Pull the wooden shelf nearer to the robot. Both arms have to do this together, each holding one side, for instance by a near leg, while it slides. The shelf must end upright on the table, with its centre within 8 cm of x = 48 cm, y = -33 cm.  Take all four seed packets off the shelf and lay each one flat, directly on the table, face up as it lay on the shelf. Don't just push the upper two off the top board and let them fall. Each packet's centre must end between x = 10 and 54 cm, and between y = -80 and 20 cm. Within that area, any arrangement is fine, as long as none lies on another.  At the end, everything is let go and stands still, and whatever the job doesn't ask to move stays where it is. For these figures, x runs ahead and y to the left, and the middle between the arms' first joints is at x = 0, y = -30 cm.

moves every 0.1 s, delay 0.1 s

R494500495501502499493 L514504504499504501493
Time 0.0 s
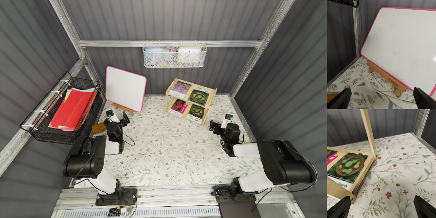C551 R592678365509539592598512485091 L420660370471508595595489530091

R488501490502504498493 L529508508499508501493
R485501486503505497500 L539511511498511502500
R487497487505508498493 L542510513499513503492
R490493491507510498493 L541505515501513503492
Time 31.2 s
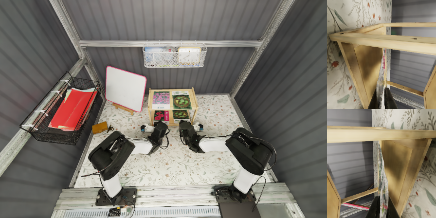C551 R529678366490542590502591458005 L491677364506542590505409542005

hold
hold
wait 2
R505500486499498499500 L497500487499501500500
R509500471498495499500 L494499475498502500500
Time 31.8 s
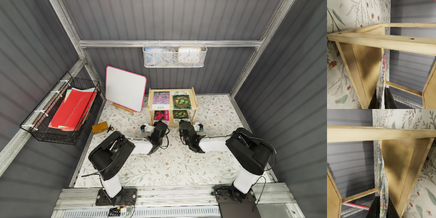C551 R529677366490541591502591459005 L491676364506541591504409541005

R512500461498493499500 L491500466497503500500
R512503456497490498500 L487505460495505502500
R511507456496489498500 L485511457494507503500
R510509457495488498500 L485515457493508504500
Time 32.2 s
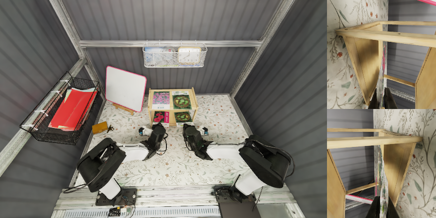C551 R534674355486541590504591459005 L489671355510540591503408540005

R509511456494488498500 L486517455492510504500
R509514454493487497500 L488517455492512504500
R510518454491487496500 L488519455491513505500
R511522454490488494500 L487523454490514506500
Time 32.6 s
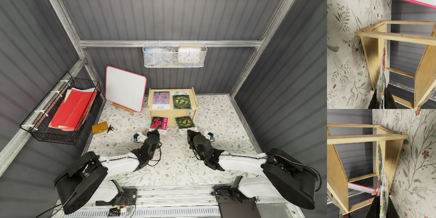C551 R537672343476541588507591460005 L484671343517542589505409541005

R511525453489489493500 L487526453489515507500
R511528456488490493506 L487529456488514508500
R511539462488492493500 L489538462489513508500
R511547469489494493500 L491547468489511509500
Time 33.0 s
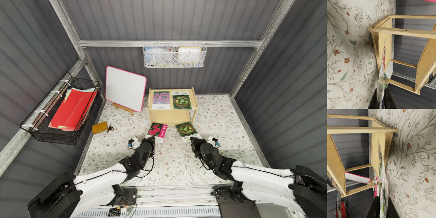C551 R540673331468544584512590458005 L480671331526544586509410543005

R508544476490496494500 L494546475490509509500
R505539485492497497500 L498541484493507506500
R500531493495498500500 L501534491496505504500
R499531495496499501500 L501534493497504503500
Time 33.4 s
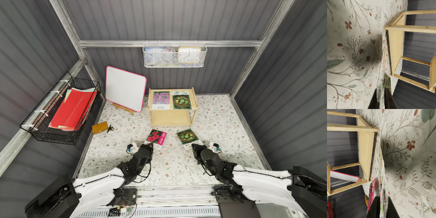C551 R542683325468551580519586453005 L478681325528552581517414549005

R500529494497499500500 L501528494498504502500
R504529492495499499500 L498527493497504503500
R506529491492498496514 L497527492493504505515
R506530490488498493513 L496528491489504507515
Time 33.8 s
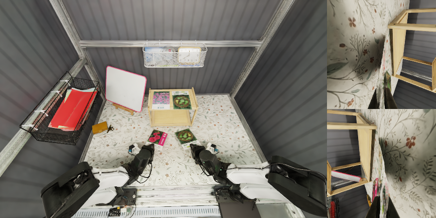C551 R540687326466548581516588454010 L480685326530549582515413547011

R505529491487498493508 L496527491488504508509
R504527493486499493511 L497526494486503508512
R503526495485499494511 L498525495485502508512
R503523494486499494505 L497524494486502507506
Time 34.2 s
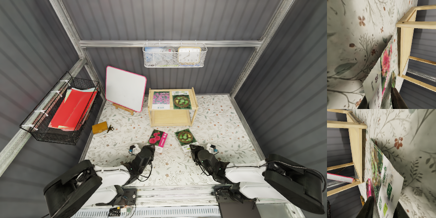C551 R541690326468555577520584449025 L480688326529556578519417552028

R503522492488499495500 L496523491488502506500
R504520491490499496500 L494522490490502505500
R504518492492500497500 L494520491492502504500
R504515493493500498500 L495517493493501503500
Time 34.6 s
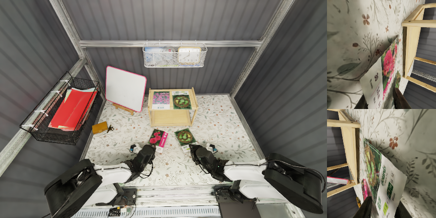C551 R541692326469560574523580445028 L480690326529561574522420557031

R503514494494500498500 L495516493494501503500
R503511495495500499500 L496513494495501503500
R502507497497500499500 L497508496497501502500
R501503498 L498505497
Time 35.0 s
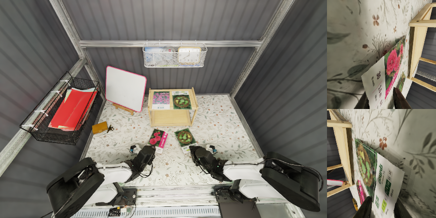C551 R541695324470564571524577441028 L479693325528564571524423560031

L498503498
L498502498
L498502499
L498502499
hold
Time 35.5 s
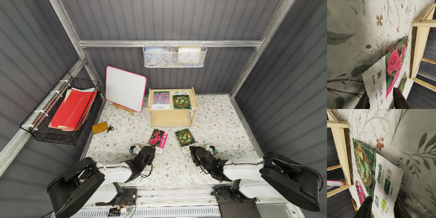C551 R542696324470565570524576440028 L479693324528565570524424561031

hold
hold
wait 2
R505499491 L496498490
R509498482 L492497479
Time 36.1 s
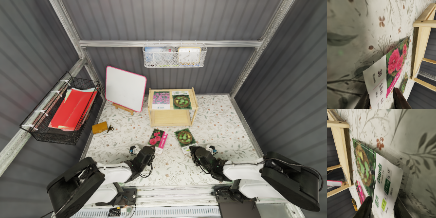C551 R542696324470565570524576440028 L479694324527566570525425561031

R512489476 L490487473
R515481476 L490477474
R513469487501504499500 L492465486502495500500
R513464495502506497500 L491461494502493502500
